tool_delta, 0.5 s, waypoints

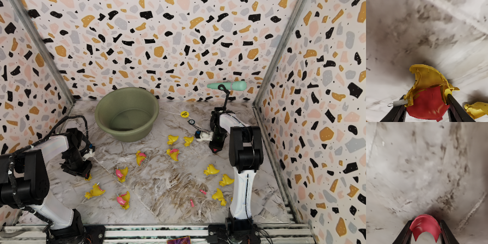R 197 858 556, 0 100 -2, 32 2 95, 36. L -438 845 391, -7 99 -11, 97 4 -25, 51. Camera 876, 2 76 65, 100 -3 0

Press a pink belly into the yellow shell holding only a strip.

R510485477507505504464 L497502487499498499507
